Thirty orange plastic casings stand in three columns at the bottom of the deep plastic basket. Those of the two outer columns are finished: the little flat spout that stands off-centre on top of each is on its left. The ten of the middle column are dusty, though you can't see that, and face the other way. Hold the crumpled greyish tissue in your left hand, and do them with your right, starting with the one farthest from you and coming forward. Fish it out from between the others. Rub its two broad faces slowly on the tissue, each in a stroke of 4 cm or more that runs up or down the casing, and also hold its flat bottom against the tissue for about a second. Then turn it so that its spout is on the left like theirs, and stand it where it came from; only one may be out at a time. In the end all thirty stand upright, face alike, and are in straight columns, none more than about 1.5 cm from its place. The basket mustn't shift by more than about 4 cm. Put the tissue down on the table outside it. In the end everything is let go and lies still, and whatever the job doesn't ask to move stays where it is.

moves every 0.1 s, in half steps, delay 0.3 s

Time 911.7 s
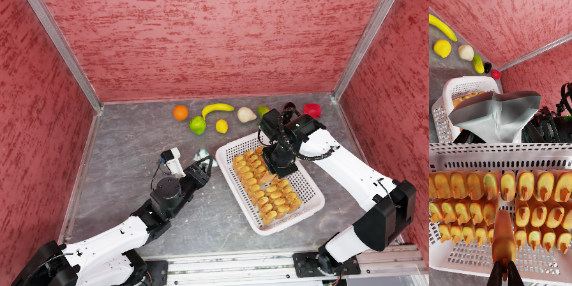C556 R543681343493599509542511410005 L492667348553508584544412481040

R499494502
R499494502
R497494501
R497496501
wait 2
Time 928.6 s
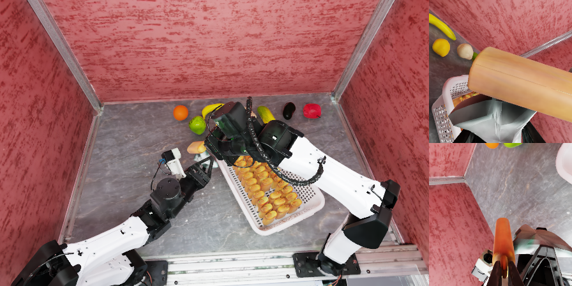C556 R492648348445571544558571459005 L493667347554508584544413480040

R543484468495498492496
R545484469493498489496
R547484465493498489496
R547476465487498483496
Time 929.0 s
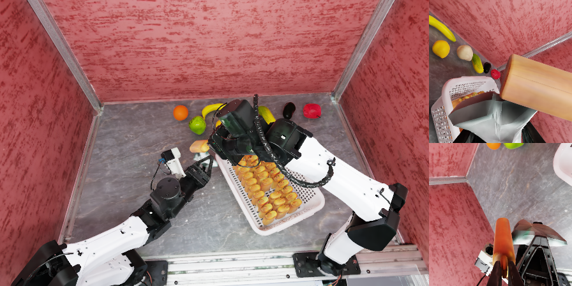C556 R494644346444570544557571459005 L492666348553508584544413480040

R545474469486498477496 L504502498
R527492479486498477496 L504502498
R511524493485500479496 L507504497
R504552498486500477496 L507504497
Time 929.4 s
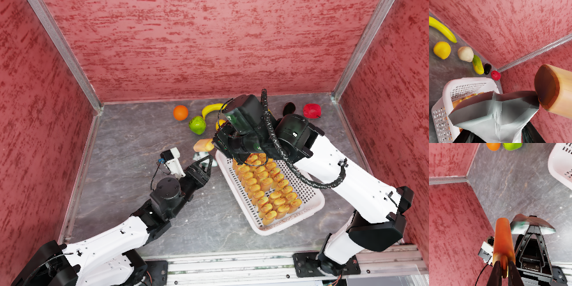C556 R498636343445571544558570459005 L492666348552507585544412481040

R499546502488498481496 L507504497
R499528502493500489496 L507504497
R499518502497498493496 L507504497
R499520502496498495496 L504504498
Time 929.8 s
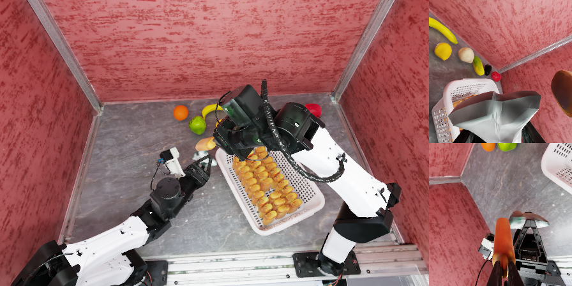C556 R498638344451577540563563455005 L491666348552507585544412481040

R496524502496498495496 L504504498
R496524502496498495496 L503504499
R496524502496498495496
R496524502496498495496
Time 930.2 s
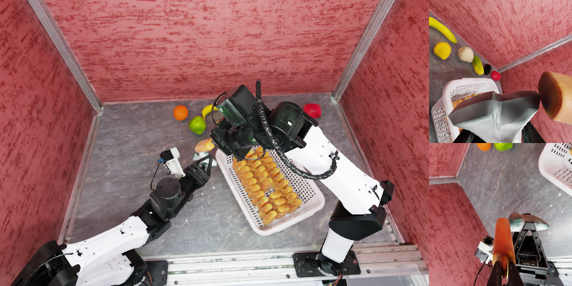C556 R497638344451578540564563455005 L492666348553508585544412481040

R498524503496498495496
R499520502
R500514500
R498510499 L500494500
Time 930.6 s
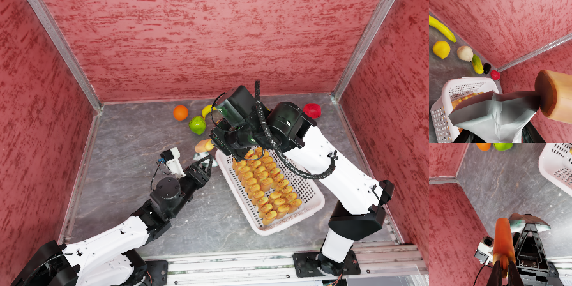C556 R497640344452578539564562455005 L492667348553508584544412481040

R498508499 L500492500
R499506497 L499490502
R499506497 L499490502
R499504497 L500490500
